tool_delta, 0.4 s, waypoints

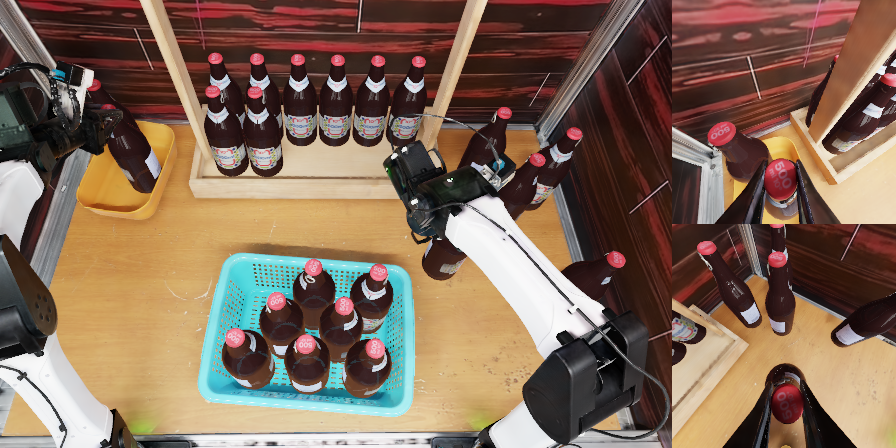R 250 646 378, 58 69 42, 58 1 -81, 29. L -403 642 581, 36 41 84, 92 1 -40, 29. Camera 867, 3 88 48, 100 -3 0

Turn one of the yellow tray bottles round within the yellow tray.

R497500501500497500471 L530500486513502496471
